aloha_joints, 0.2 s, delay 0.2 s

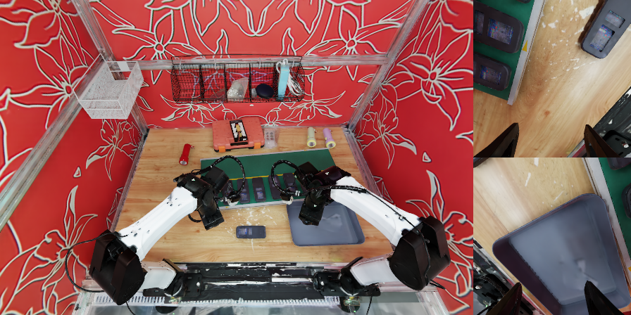R joints 31 85 65 -72 1 -34, 210 -184 111, -1 0 -100, 90 -44 -1, 66. L joints -34 79 62 -68 -1 31, 204 169 120, 8 -5 -100, -89 -44 -5, 66. Camera -99 63 864, 61 2 -79, 0 -100 -2
[-0.589, 1.377, 1.085, -1.181, -0.016, 0.533, 0.71, 0.533, 1.476, 1.139, -1.260, 0.014, -0.594, 0.70]

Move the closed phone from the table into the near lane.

[-0.325, 1.232, 1.026, -1.192, 0.003, 0.613, 0.72, 0.775, 1.622, 1.216, -1.193, 0.024, -0.451, 0.70]
